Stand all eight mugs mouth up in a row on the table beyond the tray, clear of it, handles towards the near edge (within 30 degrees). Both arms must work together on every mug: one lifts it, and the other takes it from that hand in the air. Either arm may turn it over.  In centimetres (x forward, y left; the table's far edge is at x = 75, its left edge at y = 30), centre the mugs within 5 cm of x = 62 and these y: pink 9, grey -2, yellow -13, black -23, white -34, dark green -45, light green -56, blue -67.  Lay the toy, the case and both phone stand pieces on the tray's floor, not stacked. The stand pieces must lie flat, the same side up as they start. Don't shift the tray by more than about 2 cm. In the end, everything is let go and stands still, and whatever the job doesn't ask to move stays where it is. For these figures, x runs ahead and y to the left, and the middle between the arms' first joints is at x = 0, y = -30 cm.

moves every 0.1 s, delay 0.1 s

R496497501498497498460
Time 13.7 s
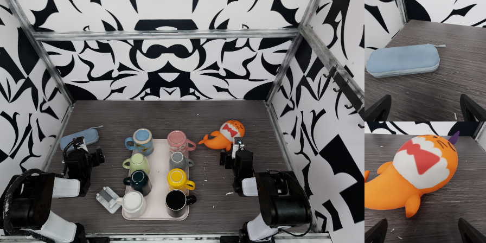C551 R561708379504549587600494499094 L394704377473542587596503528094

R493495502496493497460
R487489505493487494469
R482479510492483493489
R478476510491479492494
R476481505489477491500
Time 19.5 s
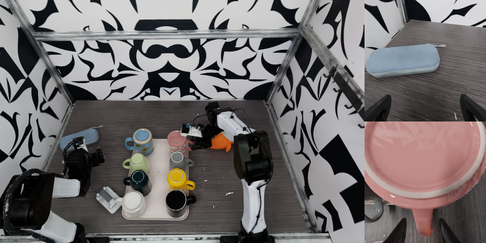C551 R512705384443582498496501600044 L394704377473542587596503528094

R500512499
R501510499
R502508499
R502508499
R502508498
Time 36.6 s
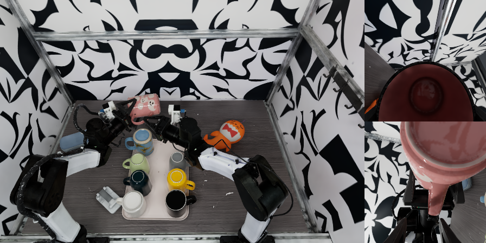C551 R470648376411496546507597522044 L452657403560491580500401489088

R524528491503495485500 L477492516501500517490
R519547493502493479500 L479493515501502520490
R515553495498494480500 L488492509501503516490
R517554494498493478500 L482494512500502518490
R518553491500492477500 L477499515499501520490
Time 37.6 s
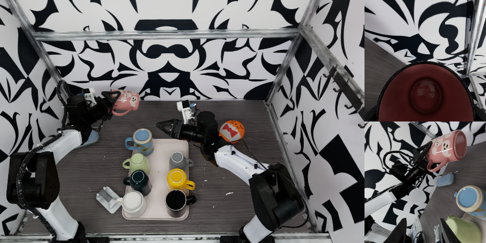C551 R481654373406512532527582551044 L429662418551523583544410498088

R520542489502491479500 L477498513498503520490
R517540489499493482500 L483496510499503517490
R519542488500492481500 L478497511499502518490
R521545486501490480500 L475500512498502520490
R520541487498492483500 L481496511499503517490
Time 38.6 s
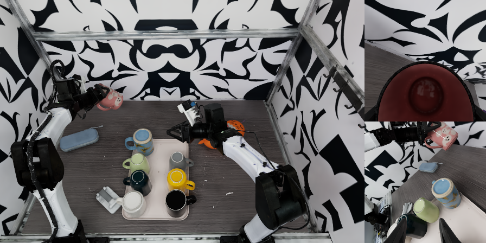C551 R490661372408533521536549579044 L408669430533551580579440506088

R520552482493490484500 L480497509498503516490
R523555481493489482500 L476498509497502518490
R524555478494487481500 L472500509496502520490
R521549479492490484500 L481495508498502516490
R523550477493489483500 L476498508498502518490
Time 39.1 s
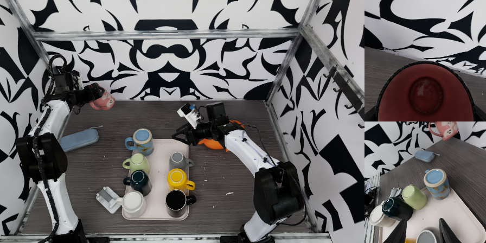C551 R495667373412544516532530590044 L397673437520561577592461507088

R525552475493487481500 L473501507496502521490
R528554477495485479500 L467504512496502524490
R531557476496485477500 L463507513496501526490
R532558472495484477500 L467514506496501524490
R533557470495483476500 L472519501496501521490
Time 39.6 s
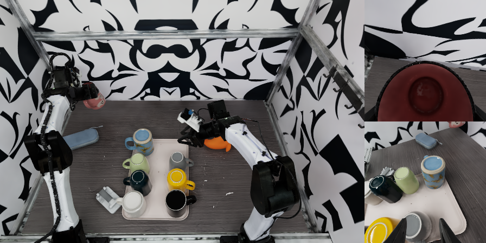C551 R500674372418557511519509598044 L385679443502568573599488508088

R533555470494482476500 L484521494497501514490
R533554470493482476500 L493522492499501508490
R528547469489487481500 L499512494502501504490
R527546467488487481500 L501494496506501503490
R527544466487488482500 L501474502512501503490
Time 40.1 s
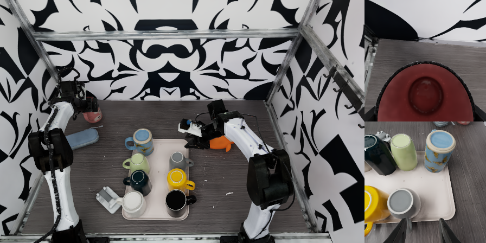C551 R506682372429570506500492600044 L381698439496575566600499507088

R526542468487489482500 L502478498509501502490
R524540467485492484500 L502482496507501501490
R522536467483494487500 L502485496505500501490
R520532467482496488500 L503487495504500500490
R518531467481497489500 L503490493503500500490
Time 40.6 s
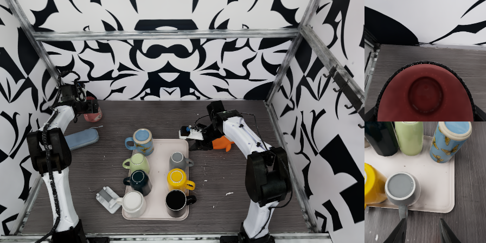C551 R509686372436577504487484598044 L381698439495571570600501506088

R518531467480498490500 L503493493
R517530467480499490500 L503496492
R517530466480499490500 L503499492
R517529466480500491500 L503499492
R516528466479500491500 L503499492
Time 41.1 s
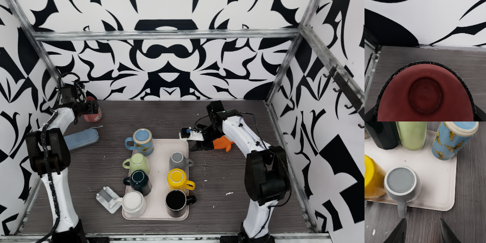C551 R510687372439579504484482597044 L381698439495568573600501506088

R515527466479501492500 L503499492
R515527466478501492500 L503499491
R515527466478502492500 L503499491
R515527466478502492500 L504499491
R514524467479502493500 L503500492497500499490
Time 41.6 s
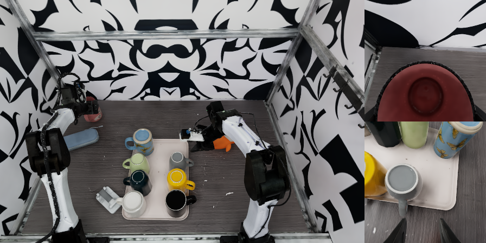C551 R511689371440580501483485597044 L381698439495567574600501506088

R512519470482501494500 L503500492497500498490
R510513474485501496500 L503500493497500498490
R507507479489501497500 L503500494497500499490
R505503484492501498500 L502500496
R503501489495500499500 L502499498
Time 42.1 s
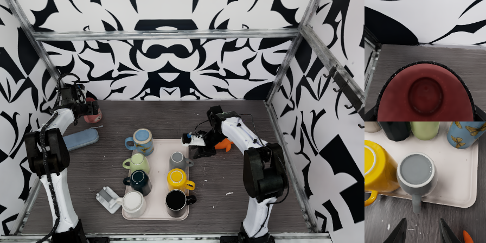C551 R513694366444582492483498599044 L381698437495569572600501506088

R501499494
R500498497
R500498499
R499498500
R499498501
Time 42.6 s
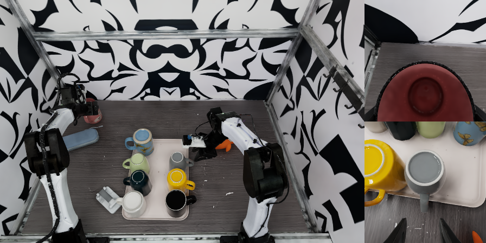C551 R514694364445583489483502599044 L381698437495570571600501506088

R499498501
R499498501
R499498501
R499498501
R499498501
R499498501
R498504501 L499499501501500500514
R497510501501501501500 L499499501501500500507
R495521500500502500500 L500488496501500500506
R493528501501503501500 L501477492
R492527504502503501500 L501465487
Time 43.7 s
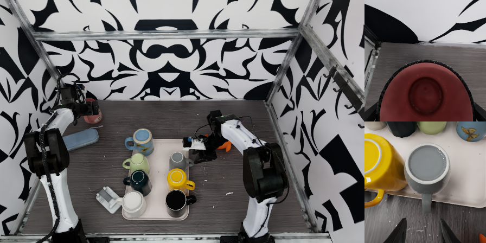C551 R514700363445583489485503599044 L381696436495570571600501506093

R491524506503503501500 L501463485
R490518508503502501500 L501471485
R491517507 L500482486
R493515505 L499494489497500499500
R494516503 L499498491496500499500
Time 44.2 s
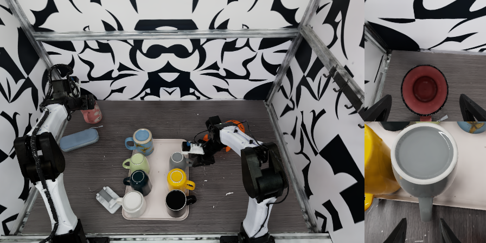C551 R513705363444582493489501599044 L382681432495568573600501506093

R494515502 L498497493
R494515501499500499500 L498494495
R495514500 L497488497
R495514500 L497485498
R496514500 L497485498
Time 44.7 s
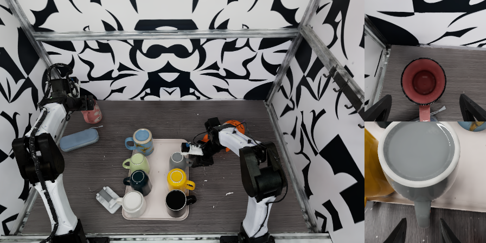C551 R512708363443582493490501599044 L383680429495571571600500506093

R496514500499500499500 L497486497
R496513500 L496491498
R497511500 L496494500
R497510501 L496496501
R497509500 L497497502
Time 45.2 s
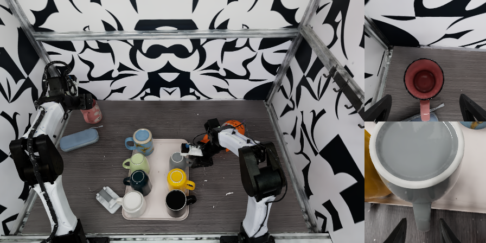C551 R512709363443582494490501600044 L383677428495570571600500507093

R497509500 L497497502
R498508500 L497497503
R499505500 L497497503
L498499502
L500503501
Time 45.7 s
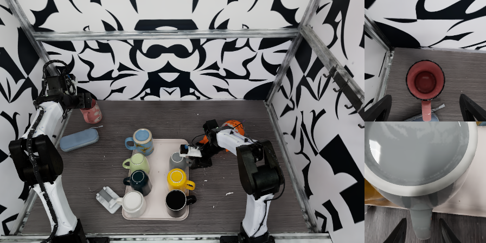C551 R511711363444582493490502599044 L382675428495569572600500507093

L501504501
L501505500
L501505500
L500505500
L500505500
R500500500500500500460 L504503498500500498500
R500500500500500500460 L509502495501500495500
R500500500500500500477 L515501491503500490500
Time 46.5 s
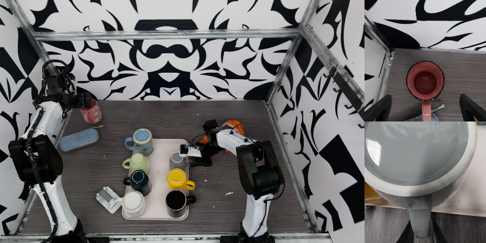C551 R511711364444583493490502599013 L382676428496570572600499506093

R500500500500500500488 L521495487504499487500
R499490502500500500488 L525485488507499484500
R497480505500500500488 L526478490510499483500
R496468509 L527478490510499483500
R494457512 L529482490509499482500
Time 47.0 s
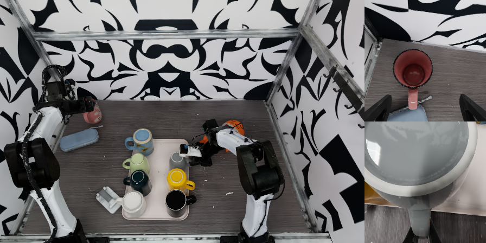C551 R512710364446584492490503599013 L389677421506568573598482507093

R491449514501501504490 L530484490508499482500
R490446512500502505490 L531485490508500481500
R485448508497508509490 L531485490508500481500
R480450506495514512490 L530484490508500481500
R476454503493519516490 L531484489508500482500
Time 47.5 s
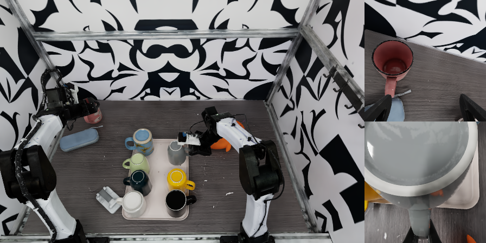C551 R510698370446584495497504600013 L398674416519561577592462508093

R472449505494521520490 L531483489508501482500
R469442507496521523490 L531483489508501482500
R468440509497521525490 L530483489508501481500
R467441509497521525490 L530484488508501481500
R467442510497520526490 L530484488508501481500
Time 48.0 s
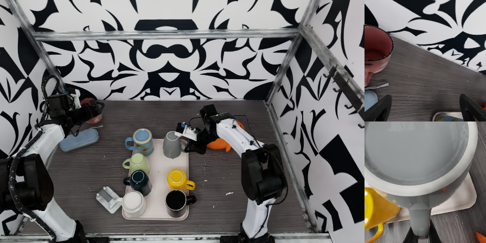C551 R504690370437578502524517595013 L407672410530551581582443505093

R467442511497520526490 L530483488508501481500
R467439513498519527490 L530482488508502481500
R467437514498518528490 L529482488507502481500
R468435514499517528490 L529482488507502481500
R468433514499516529490 L529483487507502481500
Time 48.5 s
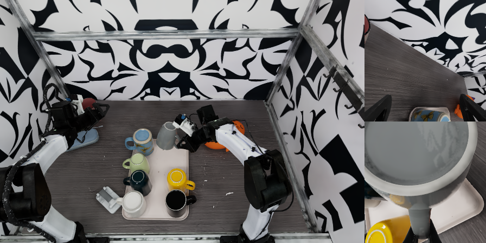C551 R496684372428568512547536580013 L417669404540539583568427502093

R469432514500515529490 L529483486507503481500
R469430514501515530490 L529483486507503481500
R470429514502514530490 L528482486507503481500
R476433512506509525490 L521484490506502486500
R477431513507508526490 L520483490506502486500
